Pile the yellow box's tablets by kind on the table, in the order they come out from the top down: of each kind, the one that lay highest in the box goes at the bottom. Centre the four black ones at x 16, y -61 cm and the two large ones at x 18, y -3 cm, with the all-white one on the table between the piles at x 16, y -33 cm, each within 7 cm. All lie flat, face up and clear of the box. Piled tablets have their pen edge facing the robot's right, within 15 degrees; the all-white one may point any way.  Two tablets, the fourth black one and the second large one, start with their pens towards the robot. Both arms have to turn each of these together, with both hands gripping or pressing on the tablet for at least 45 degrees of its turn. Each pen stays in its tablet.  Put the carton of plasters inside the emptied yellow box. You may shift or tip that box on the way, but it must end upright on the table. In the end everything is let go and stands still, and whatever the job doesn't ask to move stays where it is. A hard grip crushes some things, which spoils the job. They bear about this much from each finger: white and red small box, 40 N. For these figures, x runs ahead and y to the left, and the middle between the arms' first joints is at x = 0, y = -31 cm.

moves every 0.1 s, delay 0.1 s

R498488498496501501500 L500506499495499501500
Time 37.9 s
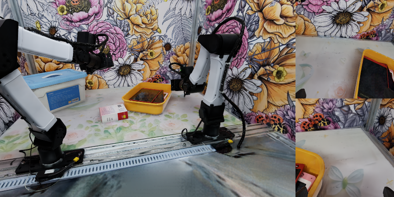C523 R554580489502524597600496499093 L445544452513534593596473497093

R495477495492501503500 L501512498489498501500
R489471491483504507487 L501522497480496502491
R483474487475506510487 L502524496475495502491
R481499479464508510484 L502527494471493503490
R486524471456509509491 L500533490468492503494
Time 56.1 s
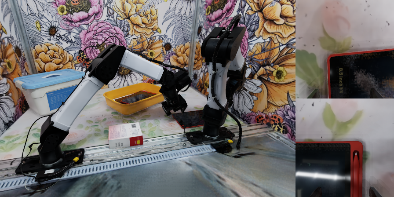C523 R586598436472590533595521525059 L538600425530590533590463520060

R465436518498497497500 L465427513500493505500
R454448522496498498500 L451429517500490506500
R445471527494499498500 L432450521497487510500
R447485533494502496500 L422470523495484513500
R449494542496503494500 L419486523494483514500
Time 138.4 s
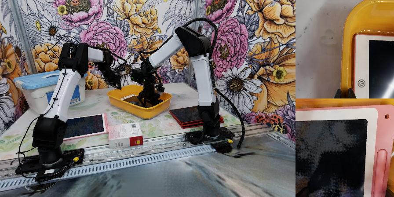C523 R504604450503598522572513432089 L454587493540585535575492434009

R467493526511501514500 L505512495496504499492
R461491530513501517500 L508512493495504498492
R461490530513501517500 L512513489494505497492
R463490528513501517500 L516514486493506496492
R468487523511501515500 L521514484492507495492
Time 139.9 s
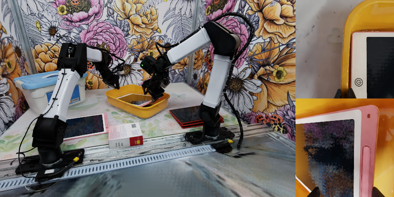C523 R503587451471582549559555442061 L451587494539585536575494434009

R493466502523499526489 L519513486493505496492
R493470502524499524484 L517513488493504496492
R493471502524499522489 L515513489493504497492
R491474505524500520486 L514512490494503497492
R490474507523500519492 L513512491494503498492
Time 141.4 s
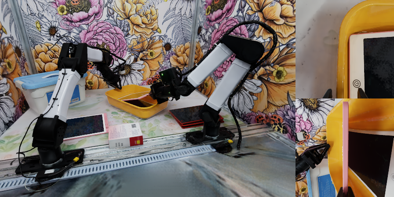C523 R504580450446535577526593476005 L453587493540584536574493433034

R498502500 L501473499497499500507
R498502500 L500467495496499501500
R499502500 L500479494495499501500
L499496491493499501500
L499515488490499501500
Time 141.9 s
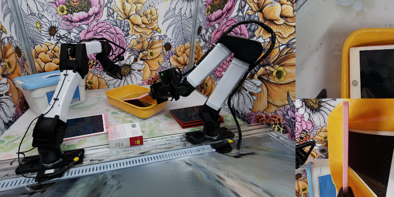C523 R503579450446534577526594477005 L454571496541582541573497432043

L499519490491499501500
L500515494494499501500
L500511496495499501500
L500510497496499501500
L500508498497499500500
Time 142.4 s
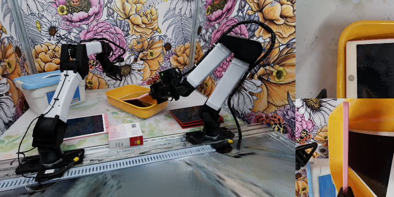C523 R503579450446534577527594478005 L453574494540585535573493432043

R500502499 L500503499
hold
hold
hold
hold
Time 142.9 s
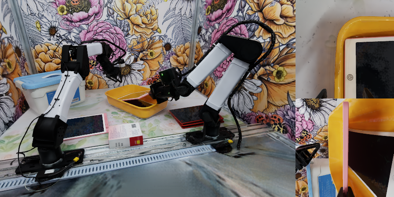C523 R503579450446534577527594478005 L454576493540585533574492433043

L499498501
L500496502
L500495502
L500495502
L500496502
L500496502
L500496501
L500496501
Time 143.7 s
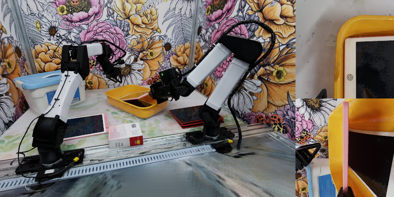C523 R503579450446534577527594478005 L454576493540586533574491433043

L500497500
L499497500
L500497500
L499497500
L499497500
L500489497
L500481495
L500466491501487487500
L501457487502475473500
R502497498500500502496 L499452481501467460500
R503493496502501503496 L498438491506464453500
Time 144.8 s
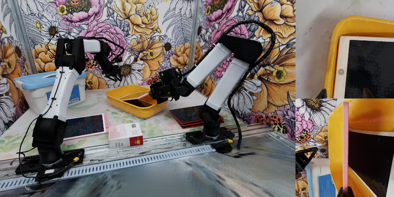C523 R503579450446534577527594478005 L454572486544582535581481444043

R505485492504501506496 L491434499507466448506
R507477491507502509496 L487440497505470446506
R507470493509503512496 L484451490501477445505
R506463498510505515496 L482458484499482446500
R501456503512506517496 L481463478497489447500
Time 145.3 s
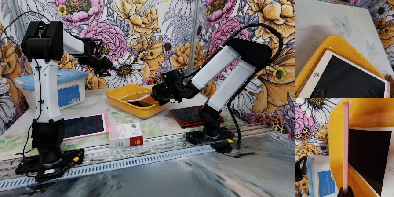C523 R505579445445532577527594481005 L449558476563551559572433481050

R498448506513506520496 L480465473497494449500
R493442510514506523496 L487474468496500452500
R490435514515506527496 L494483464496505455500
R485432518516507528496 L507495465496508463505
R482430521516506529496 L516502467498509471505
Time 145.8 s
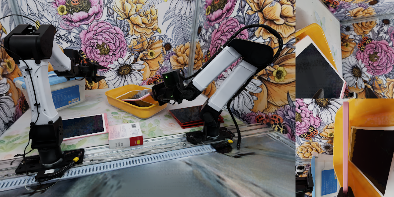C523 R505577444444526579526596486005 L444557464575517564522403499051

R481428522515506529496 L517502477502507482500
R482424521515505530496 L515506485503505490500
R487426517514504530496 L511504492503503495500
R490429514513504529496 L506502496503502498500
R493433511511503527496 L501504500
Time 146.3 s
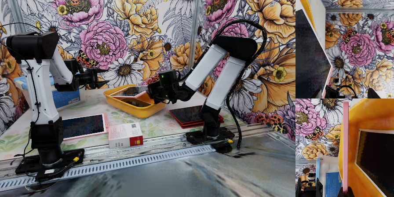C523 R500574448445520581523597491005 L449558456581502559502400499055

R494436510510503526496 L500507500
R494437510510503526496 L500509500
R495437510510503526496 L500510501
R495441509510503525496 L500510500
R497449506509502523496 L500506500
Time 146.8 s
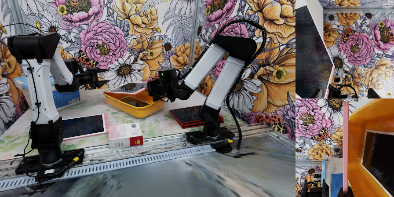C523 R499569449445515582517598494005 L449559456581500559502400498055

R500462503507502518496 L500502499
R503477501504501511496
R503486500503501507496
R502493500502500504496
hold
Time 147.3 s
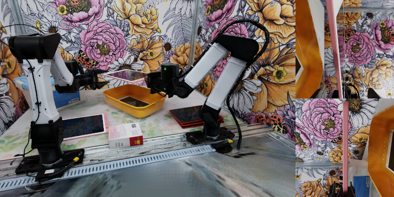C523 R498558451445500584500600500005 L449560456581501558502400498055

R500503499
R499507499
R499508499499499497496
R499508499499499497496
R499508499499499497496
R499508499499500497496
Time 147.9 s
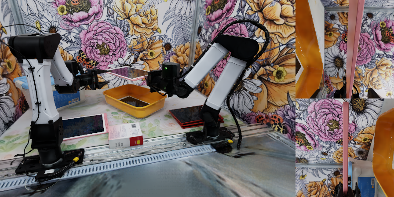C523 R498556451445497584497600502005 L449560455581501558502400498055

R500506499
R500504499
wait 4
L508499507
L516497513
L522497519500500500495
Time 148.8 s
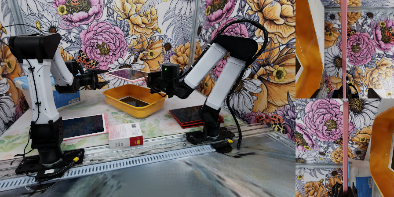C523 R498558451445499584499600501005 L450560455582501558502400498055

L523496523500499500495
L514497521500497499481
L508498517500496499483
L502498513500496500473
L501496512501497500481
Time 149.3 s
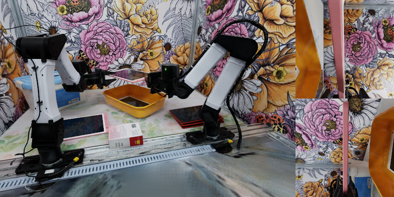C523 R499558451446499584500600501005 L458560459582501557502400499030

L501494510501498500474
L501495509501499500483
L501496508501499500495
L501496507
L501497507
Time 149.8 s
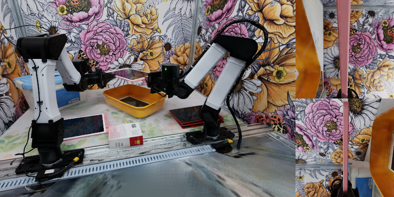C523 R499557451446498584498600501005 L458560461582501557502400498005

R502501503500493499496 L500498501500493499496
R505501506500488498496 L501499496500487499496
R507501510500478498496 L502500487500478499496
R506500511501471498496 L501498480500471499496
R504499513502467498496 L501496477501467499496
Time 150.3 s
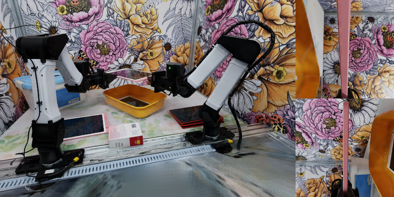C523 R502558454437499578498600499005 L460560459575501566502400499005

R503499514502465498496 L502495478501466499496
R499498516502464498496 L502496480502466499496
R495496517503463499496 L501494481503465499496
R492494517504463499496 L501492481503465500496
R490493515504462500496 L502491481504465501496
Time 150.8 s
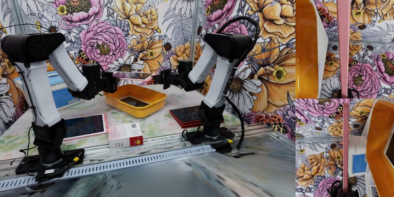C523 R507560464413501549499600496005 L466562452543503590502400503005

R488492516504463501496 L502491482504465501496
R487494515503463501496 L504493483503466502496
R489495511502469501496 L504494488502471502496
R492496507502474500496 L503495491502477502496
R494498500501483500496 L499497494501485501496
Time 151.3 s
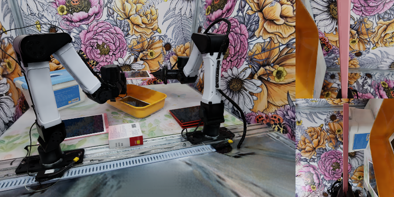C523 R504558474401499511499600498005 L472560446503501600502400501005

R495500497500489500496 L495498497501491501496
R497502495499493500496 L494500500500495501496
R497501495499494500496 L494499501500497501496
R497501496499495500496 L496499501
R497501496499495500496 L496499501
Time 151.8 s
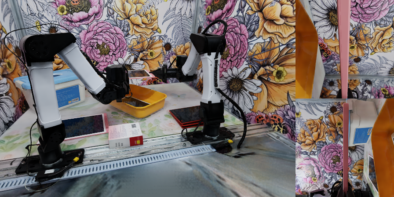C523 R504557475400499503499600499005 L473559445496500600502400500005

R498502495499495500496 L496500501
R499502495499495499496 L496500501
R499502495499496499496 L497500501
R500502495499496499496 L497500501
R500502494499497499496 L498501500
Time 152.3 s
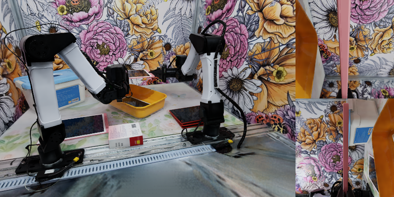C523 R503557475400499502499600499005 L473559445495500600502400500005

R501503494499497499496 L498501500
R501503494499497500496 L498501500
R501502494499497500496 L498501500
R501502494 L498501500
R501502494 L498500500
R500502495 L498500500
R500502495 L498500500
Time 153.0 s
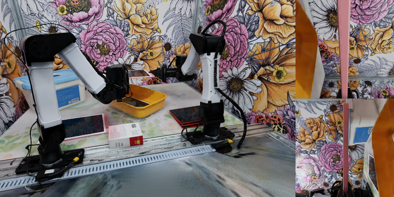C523 R503557475400499502499600499005 L473559445495500600502400500005

R500502495 L498501500
R500502495 L498501500
R499502495 L498501500
R499502496 L497500500
R499502496 L497500500
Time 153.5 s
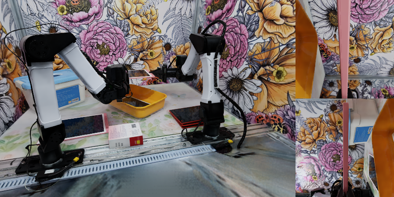C523 R503557475400499501499600499005 L473559445495500600503400500005

R499502496 L497500500
R499502496 L497501500500499501516
R499502496 L497501500500499501516
R499502497 L498500500500499500512
R498499506500504500496 L507500498500504498500
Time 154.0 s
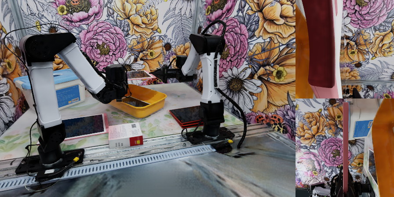C523 R504558472400499496499600498005 L469559446490500599505400501019

R498498507501504500496 L511500497501506498500
R498498507501504500496 L511500498501506498500
R498498507500504500496 L510500492501505498520
R498498507500504500496 L509501487501504498520
R498498507500504500496 L510502472500503498526
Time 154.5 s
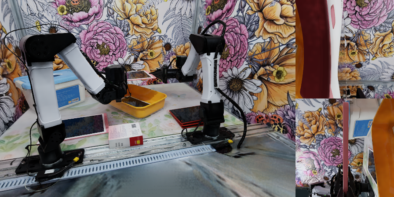C523 R503558472400499495499600499005 L470560445491500600506400501033

R499498508500504500496 L507500459501502498516
R501498509500505500496 L502493454501499497509
R503497511500506500496 L495488456501496496500
R503496511501506500496 L490473469501493497500
R502496510501505500496 L488465479500493499500
